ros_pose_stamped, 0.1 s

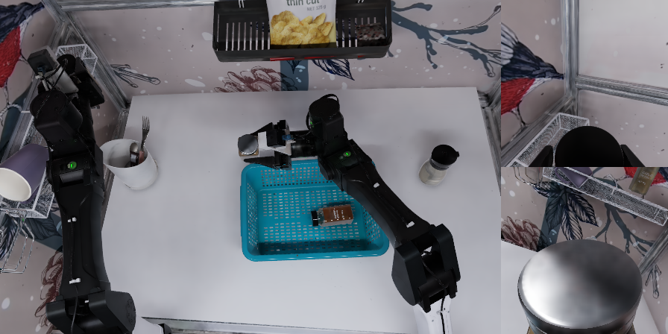R 422 105 287, -4 99 -12, 94 8 34, 43. L 505 460 469, 93 38 0, 38 -93 3, 46. Camera -1 -2 1057, 44 12 -89, 6 -99 -10
right_pose: {position: {x: 0.4218, y: 0.1049, z: 0.2872}, orientation: {x: -0.416, y: -0.622, z: -0.535, w: 0.393}}
right_gripper: {position: 0.0431}
left_pose: {position: {x: 0.5050, y: 0.4596, z: 0.4688}, orientation: {x: -0.691, y: -0.146, z: -0.697, w: 0.127}}
left_gripper: {position: 0.0461}

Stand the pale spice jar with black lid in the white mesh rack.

right_pose: {position: {x: 0.4217, y: 0.1049, z: 0.2872}, orientation: {x: -0.416, y: -0.622, z: -0.535, w: 0.393}}
right_gripper: {position: 0.0000}
left_pose: {position: {x: 0.5312, y: 0.4874, z: 0.4686}, orientation: {x: -0.690, y: -0.137, z: -0.701, w: 0.118}}
left_gripper: {position: 0.0016}
